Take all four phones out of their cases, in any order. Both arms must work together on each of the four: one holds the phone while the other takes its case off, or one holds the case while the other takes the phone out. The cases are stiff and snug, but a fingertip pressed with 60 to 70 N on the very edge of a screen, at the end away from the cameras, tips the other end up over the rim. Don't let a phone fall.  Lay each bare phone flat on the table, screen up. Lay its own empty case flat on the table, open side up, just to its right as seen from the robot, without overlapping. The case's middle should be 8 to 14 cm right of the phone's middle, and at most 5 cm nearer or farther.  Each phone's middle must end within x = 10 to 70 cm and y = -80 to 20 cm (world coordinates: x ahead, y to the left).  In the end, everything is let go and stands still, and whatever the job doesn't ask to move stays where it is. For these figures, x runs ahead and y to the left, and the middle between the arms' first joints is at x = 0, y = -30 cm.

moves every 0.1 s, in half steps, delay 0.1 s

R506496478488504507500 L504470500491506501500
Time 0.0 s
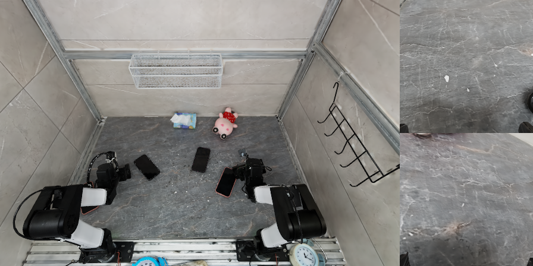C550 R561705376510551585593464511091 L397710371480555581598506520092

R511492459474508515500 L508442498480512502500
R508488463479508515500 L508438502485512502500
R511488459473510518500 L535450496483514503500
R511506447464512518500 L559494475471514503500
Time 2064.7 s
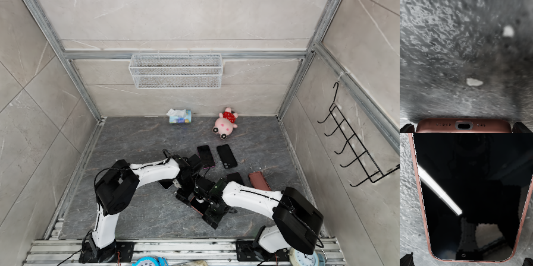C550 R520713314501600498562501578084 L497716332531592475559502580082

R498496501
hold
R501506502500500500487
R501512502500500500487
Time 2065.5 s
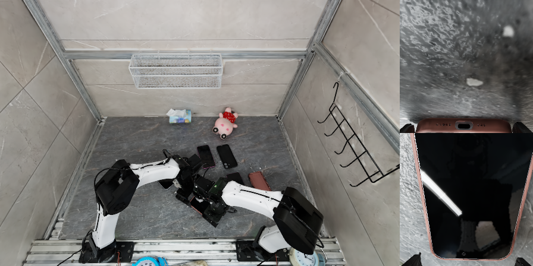C550 R519712314501600499563500578072 L497716332531592475559502580082

R507522500
R508522498
R508520498
R510520497
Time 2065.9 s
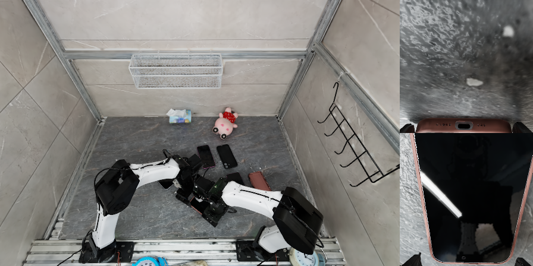C550 R519712314500600500563500578072 L497716332531592475559502580082

R510518497
R510518497
R507514496
R504508500
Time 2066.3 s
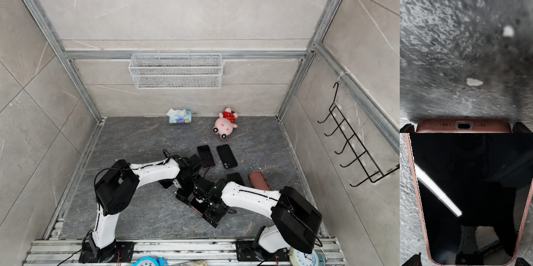C550 R520714314502600499563500578072 L497716332531592475559502580082

hold
hold
hold
hold
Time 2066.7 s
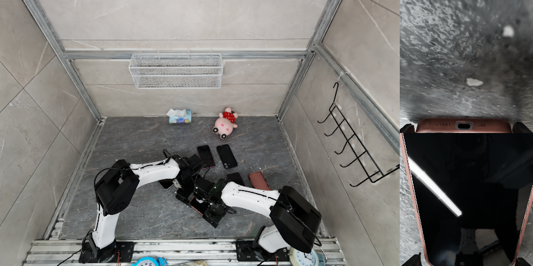C550 R520714314501600499563500578072 L497716332531592475559502580082

hold
hold
R501500502
hold
hold
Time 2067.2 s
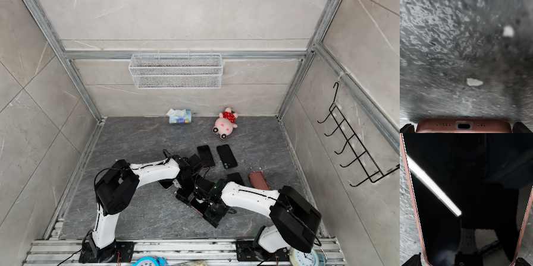C550 R520715314502600499562500578072 L497716332531592475559502580082

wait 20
R500500500
hold
hold
hold
hold
hold
R501500502
hold
hold
hold
hold
hold
R500502500
R500506500
R500506500
R502508499
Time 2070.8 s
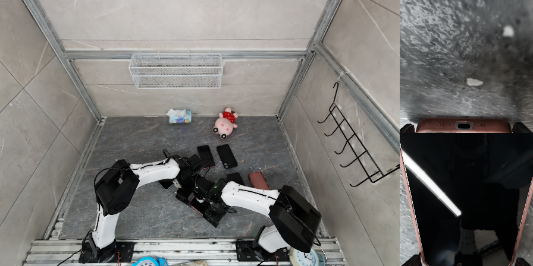C550 R520715315501600499562500578072 L497716332531592475559502580082

R504512495
R506514494
R509520492495500496500
R511522491495500496500
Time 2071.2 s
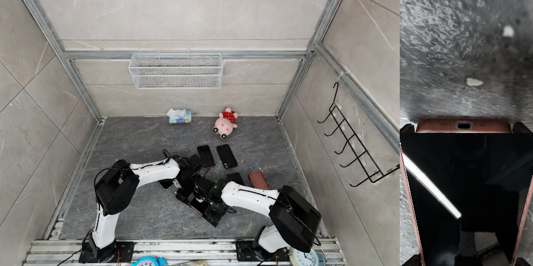C550 R520715315500600500562500578072 L497716332531592475559502580082

R511522491495500496500
R510520489497500495500
R511520491497500495500
R511520491497500495500
R511520491497500495500
R510520489497500495500
R511520491497500495500
R511520491497500495500
R515526486495500491500
R519532484492500491500
R522536482492500491500
R522536482492500491500
R525540479491500489500
R528544477490500487500
R532548475489500485500
R533552474488500484500
R532550475489500485500
R528544477492500486500
R528544477492500486500
R526544478493500488500
R529544478493500488500
R529544478493502488500
R529544478492502486500
R529544478492500486500
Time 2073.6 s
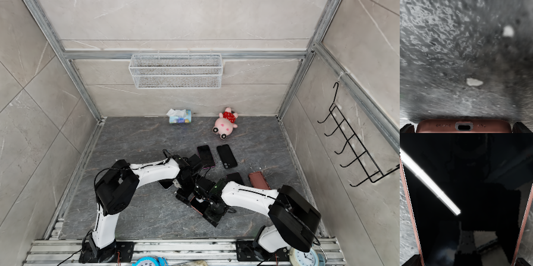C550 R520715315500600499562501578072 L497716332531592475559502580082

R528546481493500488500
R528550484495500487500
R527552487496500489500
R526554489497500488500
R526554489497500488500
R526554489497500488500
R526554489497500488500
R526554489497500488500
R525554488497500488500
R526554489497500488500
R526554489497500488500
R526554489497500488500
R527554491499500487500
R529554494501500486500
R531554498503500485500
R533554501503500482500
R532554500504500484500
R532554500504500484500
R532554500504500484500
R533554501503500482500
R532554500503500482500
R532554500504500484500
R532554500504500484500
R532554500503500482500
R531554498503500485500
R529554494501500486500
R527554491499500487500
R525554488497500488500
R522554487496500489500
R520554483494500490500
R520554483494500490500
R520554483494500490500
R520554483494500490500
R520554483494500490500
R520554483494500490500
R520554483494502490500
R521554485494502490500
R521554485494502490500
R519554482492500491500
R517554478489500493500
R515554475488500495500
R514554473488500495500
R514554473488500495500
R514554473488500495500
R514554473488500495500
R514554473489500493500
R514554473489500493500
R515554475490502494500
R515552475490500494500
R515554475489500493500
R513554471486500496500
R509552467485502497500
R507552464483502498500
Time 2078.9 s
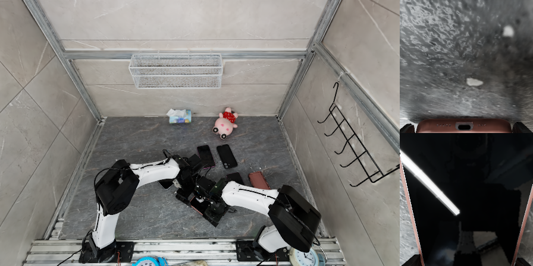C550 R520716315499600498562502578072 L497716332531592475559502580082

R505552460481500499500
R503552457479500500500
R499552454476500502500
R501552453476500502500
R502552455476500502500
R502552455478500501500
R500552456478500501500
R500552456478500501500
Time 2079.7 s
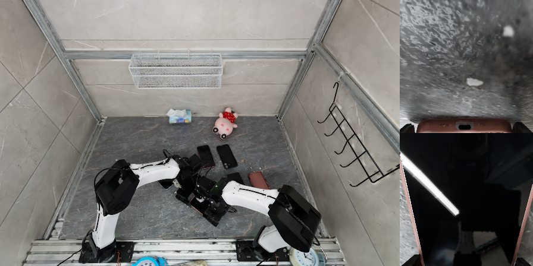C550 R520716315499600498563503578072 L497716332531592475559502580082

R500552456478500501500
R500552456478500501500
R502552455478500501500
R504552459481500499500
R507552464485500497500
R510552469488500495500
R514552473489500493500
R517550478492500491500
R520550483496500489500
R522550487499500487500
R527550491503500485500
R525550492501500486500
R526550489501500486500
R524550490501500486500
R524550490501500486500
R526550489501500486500
R524550490501500486500
R526550489499500487500
R524550490499500487500
R528550493503500485500
R531550498504500484500
R533550501505500481500
R535550505508500479500
R539550507510500478500
R541548511512502477500
R541548511512502477500
R541550511512500477500
R540550509512502477500
R540550509512502477500
R540548509512502477500
R541550511510502478500
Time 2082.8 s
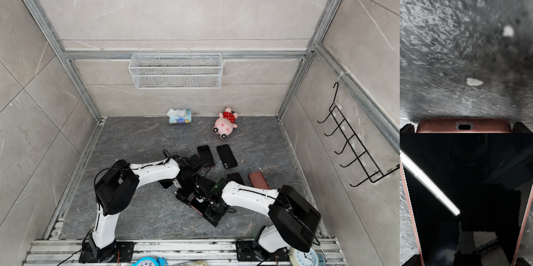C550 R520716315499600498563502578072 L497716332531592475559502580082

R541550511510502478500
R540550509510500478500
R541548511512500477500
R543548514514500476500
R544548516515500475500
R546548519517500474500
R547548521519500473500
R551548524520500470500
R550548522518500471500
R550548522519500473500
R550548522519500473500
R550548522519500473500
R550548522518502471500
R550548522518502471500
R550548522518500471500
R548548523519500473500
R541540518516500477500
R531530514512500481500
R525520511510500485500
R519514505506500490500
R513510499502500492500
R506502494498500497500
R506494494
R506488494
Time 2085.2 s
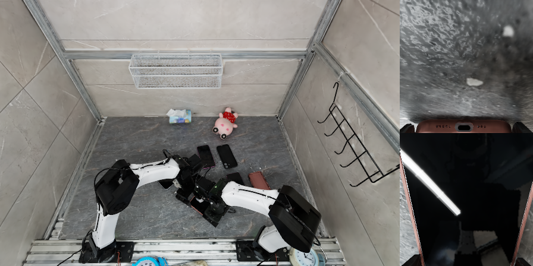C550 R520715315500600499562501578072 L497716332531592475559502580082

R504488495
R502490496
R502492496
R501492497
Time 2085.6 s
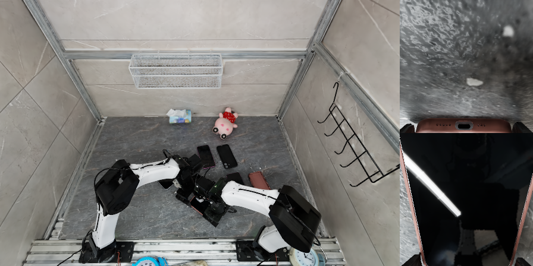C550 R520715315501600498562501578072 L497716332531592475559502580082

R502492499
R500492500
R500494500
R500496500
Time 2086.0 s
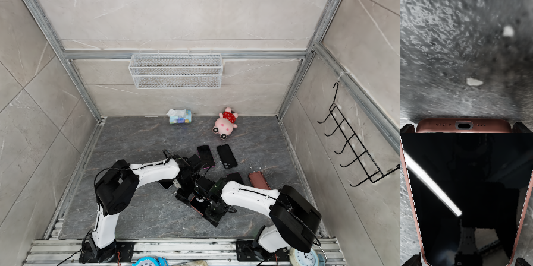C550 R520714315501600498562501578072 L497716332531592475559502580082

hold
R501498497505498497500
R499498494509498495500
R499500494507498496500
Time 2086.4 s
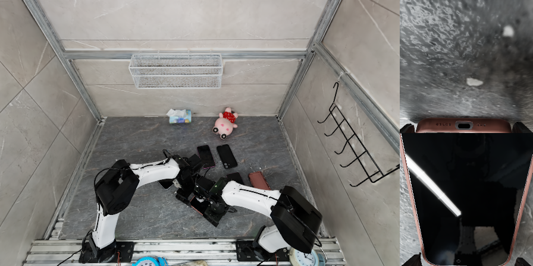C550 R520713314502600500561499579072 L497716332531592475559502580082

R501506497
R505508501
R505510501
R505510501
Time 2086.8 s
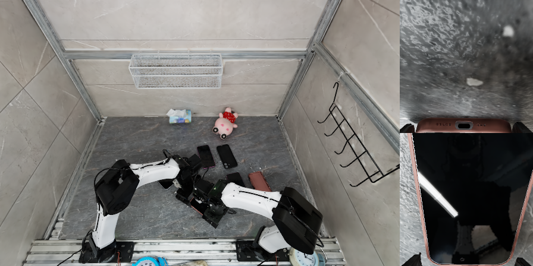C550 R520713314502600502561497579072 L497716332531592475559502580082

R504510500
R503510498
R503510498
R503510498
R505510497
R505508497
R503506498
R502504499
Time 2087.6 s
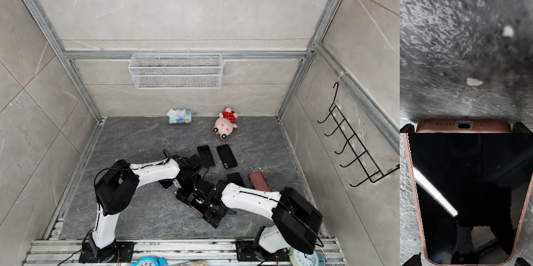C550 R520714314503600502561497579072 L497716332531592475559502580082

R502504499
hold
hold
hold
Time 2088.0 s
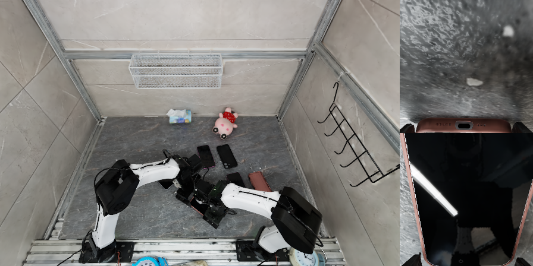C550 R521714314503600502561497579072 L497716332531592475559502580082

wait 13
R499500503
hold
hold
hold
hold
hold
hold
hold
hold
hold
hold
hold
R500504500
R498508501
R500508500
